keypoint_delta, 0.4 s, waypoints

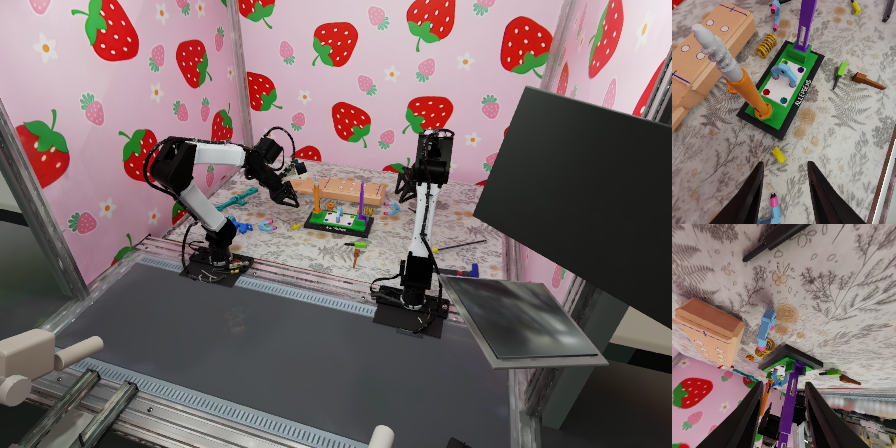R 226 761 1255, -49 86 9, 22 23 -95, 45. L -138 748 1200, 63 77 13, 21 0 -98, 45. Camera 872, 0 58 82, 100 0 0

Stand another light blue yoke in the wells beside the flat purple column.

R516542548511514483488486468 L500500500502499496501499505
